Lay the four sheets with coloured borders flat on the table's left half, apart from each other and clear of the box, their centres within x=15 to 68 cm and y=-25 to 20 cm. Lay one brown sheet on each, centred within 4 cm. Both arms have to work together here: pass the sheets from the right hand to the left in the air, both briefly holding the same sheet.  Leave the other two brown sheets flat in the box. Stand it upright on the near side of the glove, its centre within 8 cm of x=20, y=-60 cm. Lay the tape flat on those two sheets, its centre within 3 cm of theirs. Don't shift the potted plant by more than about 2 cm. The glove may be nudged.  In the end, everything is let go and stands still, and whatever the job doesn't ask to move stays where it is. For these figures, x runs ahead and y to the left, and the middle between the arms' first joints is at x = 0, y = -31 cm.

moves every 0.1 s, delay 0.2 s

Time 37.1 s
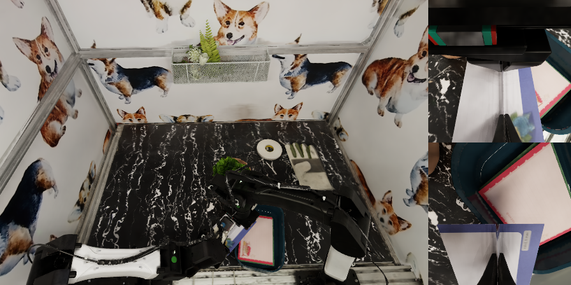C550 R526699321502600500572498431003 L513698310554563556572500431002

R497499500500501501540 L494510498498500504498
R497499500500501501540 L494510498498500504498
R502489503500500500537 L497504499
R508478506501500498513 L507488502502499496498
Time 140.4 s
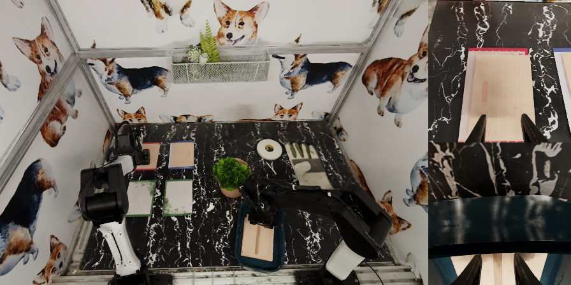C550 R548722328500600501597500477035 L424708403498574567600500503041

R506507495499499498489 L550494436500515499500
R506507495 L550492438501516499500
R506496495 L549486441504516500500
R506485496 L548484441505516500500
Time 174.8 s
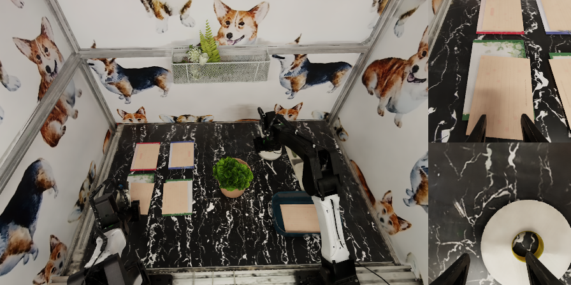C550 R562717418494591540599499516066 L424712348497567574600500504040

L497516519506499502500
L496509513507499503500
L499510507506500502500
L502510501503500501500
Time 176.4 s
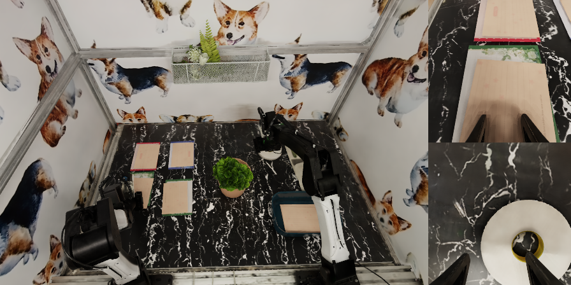C550 R562717418494591540599499516066 L421720362495565576600501505040

L512458491496501498500
L530456476494501497500
L545461463491501497500
L556474451487500496500
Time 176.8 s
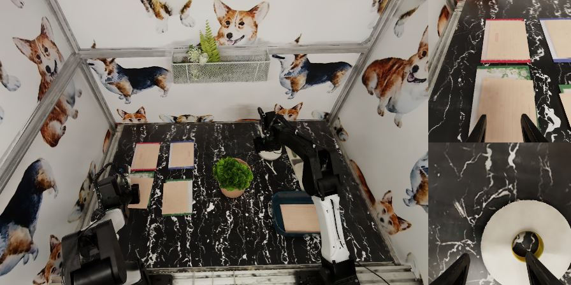C550 R562717419494591540599499516066 L421704363494561579600503505040

L554482446485498496500
L539493454484495496500
L524501462485493497500
L507511475487492499500
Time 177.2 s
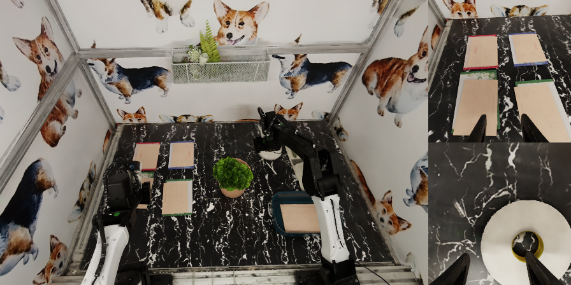C550 R562717419494591540599499516066 L440686353501560580600502497041

L498515484489493500500
L496513490492495500500
L498508495495497500500
L499504498
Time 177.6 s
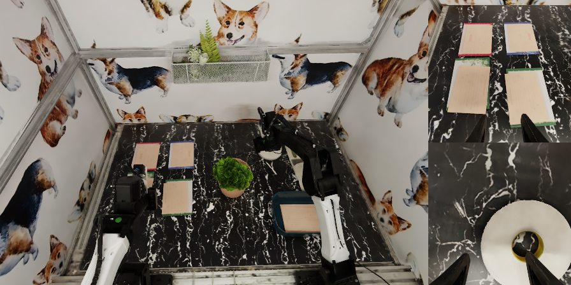C550 R562717419494591540599499516066 L445685346499567574600500502041

L500503499
hold
hold
hold
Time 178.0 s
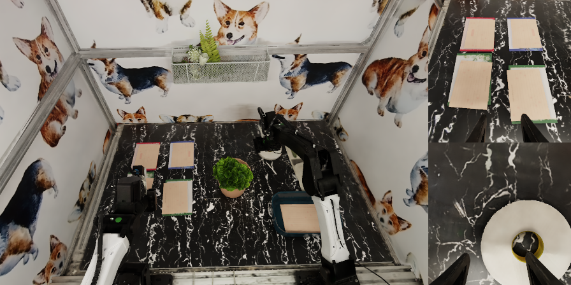C550 R562717419494591540599499516066 L444686345497569572600500504041

hold
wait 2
L496504508
L492509515
L482519534502501500500
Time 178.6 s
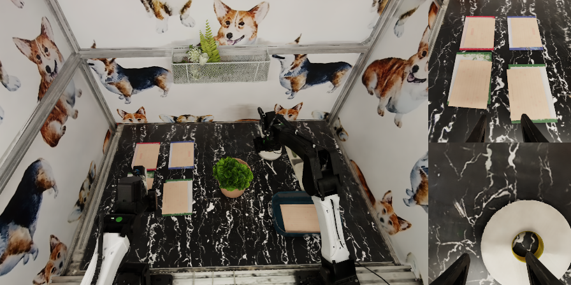C550 R562717419494591540599499516066 L444687345497569572600500504041

L475526548505502500500
L470532562507503500500
L470534568509505501500
L468530573511506501500
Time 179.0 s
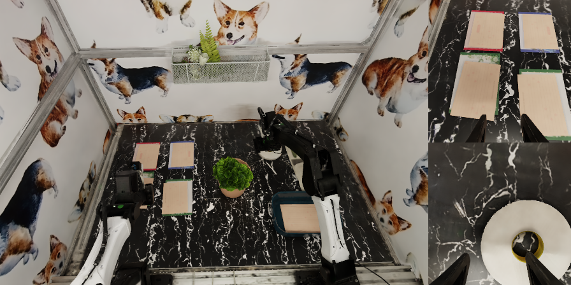C550 R562717419494591540599499516066 L437696354494573568600500509041

L466521579514506502500
L469514575516506503500
L474514564516506503500
L486517539512505502500
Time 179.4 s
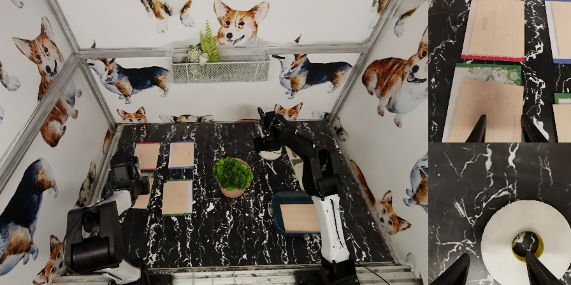C550 R562717419494591540599499516066 L426713373495575566600499509041

L493519522509504502500
L498515510507504501500
L499512506506503501500
L500509501505503501500
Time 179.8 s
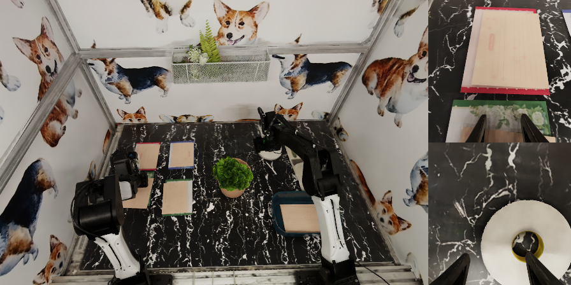C550 R562717419494591540599499516066 L421721385495570572600500507041

L500508498503503500500
L501508489
L502508483
L502508476
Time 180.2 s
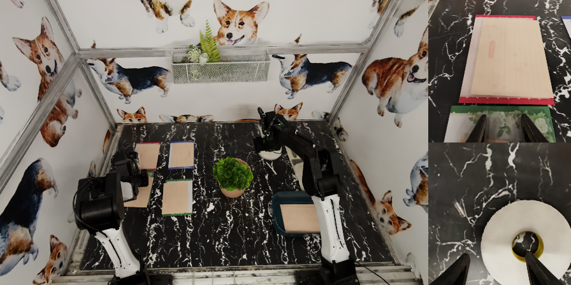C550 R562717419494591540599499516066 L421722388495566575600501506041

L502508471
L502508469497502499500
L502508470497502499500
L503507477497502499500
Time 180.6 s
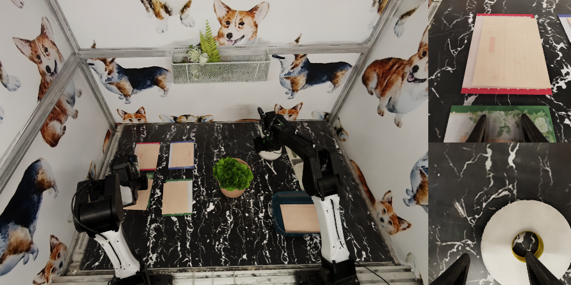C550 R562717419494591540599499516066 L421722384495564577600501505041

L503507483497502499500
L503500488497502499500
L503494488497502499500
L503485489497502499500
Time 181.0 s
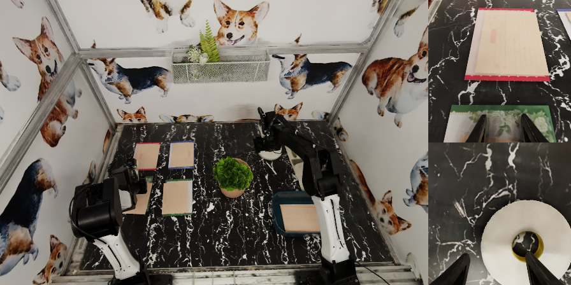C550 R562717419494591540599499516066 L421722380495564576600501506041

L502477491
L503464490
L505453489
L517453472
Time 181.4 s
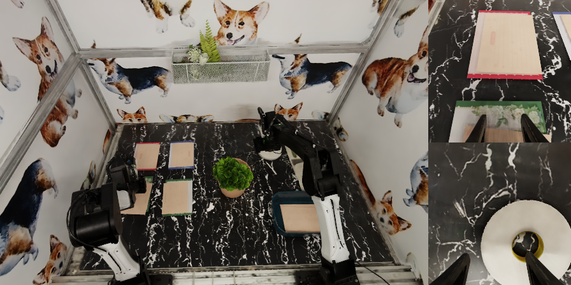C550 R562717419494591540599499516066 L421717378496566575600500506041

L529460457496502499500
L540472439493502499500
L546484428489501498500
L542492426488499497500
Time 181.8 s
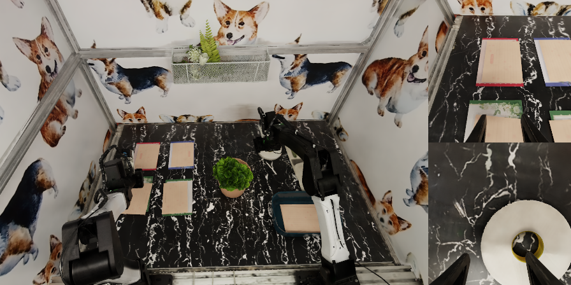C550 R562717419494591540599499516066 L426696373495561579600502504041

L537495429487497497500
L525504442486496498500
L515512453486495499500
L503516470488495499500
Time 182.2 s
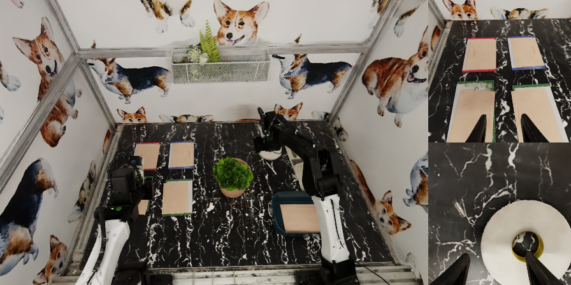C550 R562717419494591540599499516066 L442684355500561579600501500041

L498512483492495500500
L496508492495497500500
L497504496498498500500
L498502498
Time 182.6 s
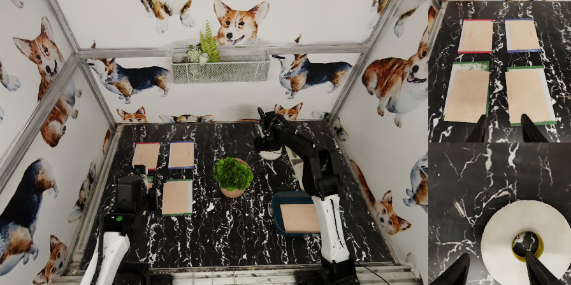C550 R562717419494591540599499516066 L445687346498569573600500503041

L498501498
hold
R500505503
R499511505
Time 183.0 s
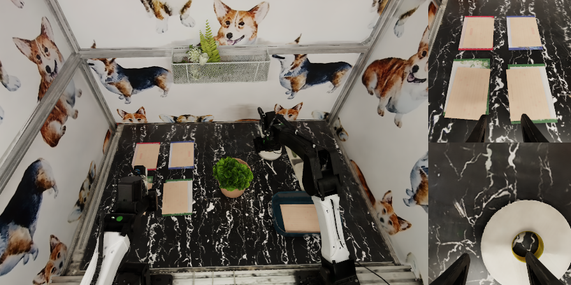C550 R562717419494591540599499516066 L444687345497570572600500503041

R499516506
R499521504
R499524502
R499522502
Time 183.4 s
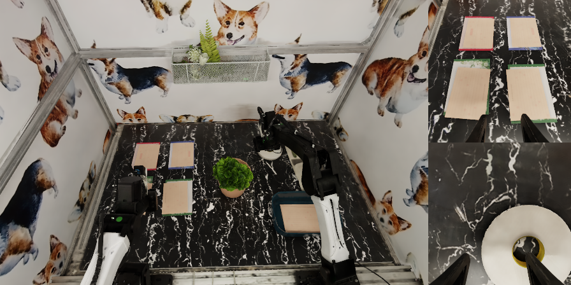C550 R562718420494591541599499516066 L444687345497569572600500503041

R500517501
R501513500
R501510498
R500510498
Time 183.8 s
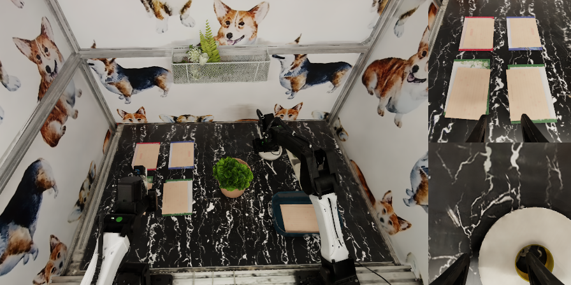C550 R562722421494591541599499516066 L444687345497569572600500503041

R501510497
R501511497 L500502500
R501510497
R501509496
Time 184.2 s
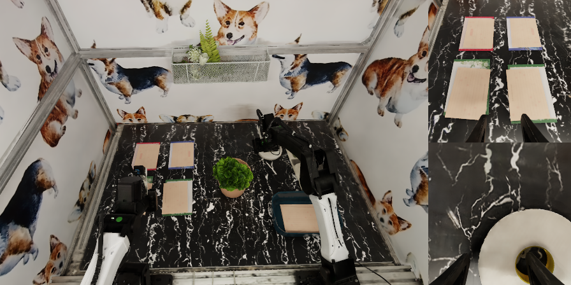C550 R562722421494591542599500516066 L444687345497569572600500503041

R500506497
R501504497
R501504497
R501504497
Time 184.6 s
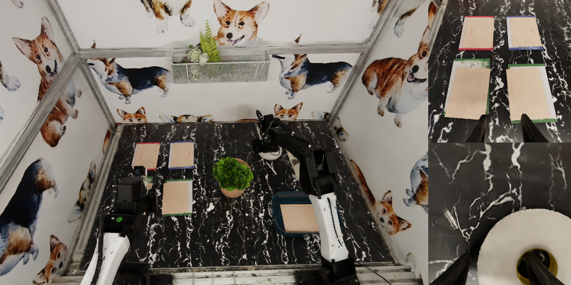C550 R562724421494591541599500516066 L444687345497569572600500503041

R501504496
R501504496
R501504496
R501504496
R501504496
R501504496
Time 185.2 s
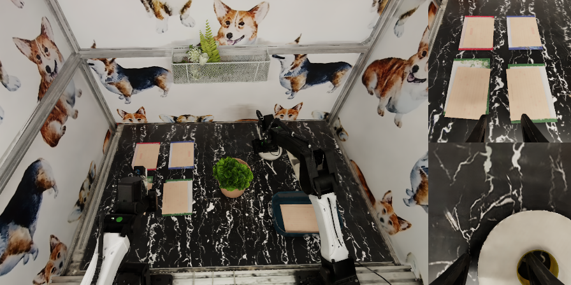C550 R562724422493591542599500516066 L444687345497569572600500503041

R502505496498500500460
R502506496498500500460
R501506495498500500460
R500505495498500500460
R500505495498500500460
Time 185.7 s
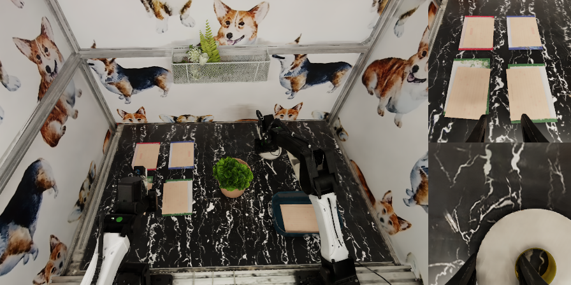C550 R562724422494590543599499516045 L444687345497569572600500503041

R500505495497500500460
R502496495
R504486496
R506475497497501500490
R506464498
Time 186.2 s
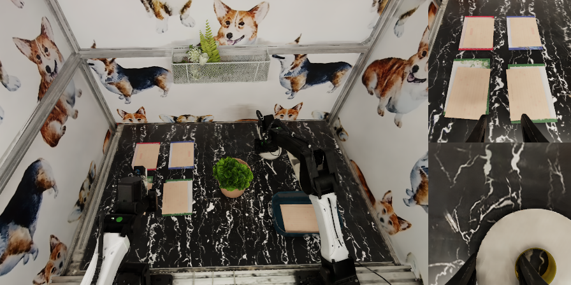C550 R562724422494590543599499516045 L444687345497569572600500503041

R508455497501502501490
R508447498504502501490
R509439482507502502490
R511432465509501503490
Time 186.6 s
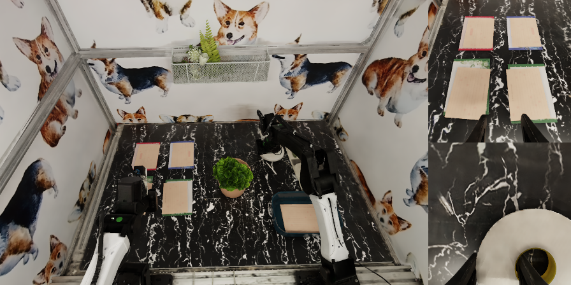C550 R564722417496594534599498516045 L444687345497569572600500503041

R512429450511501503490
R511429452516501504490
R510437451517502505490
R509446448516502505490
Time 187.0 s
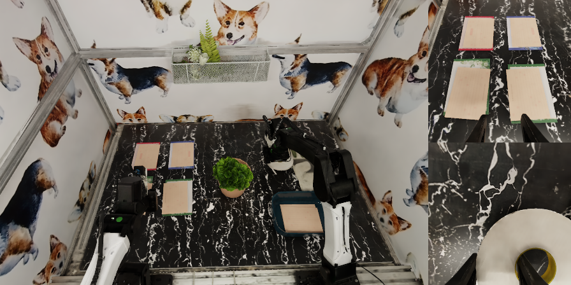C550 R570715397498596527599497516045 L444687345497569572600500503041

R509452447515503505490
R510454446515503505490
R510457444515503504490
R510461441514504504490
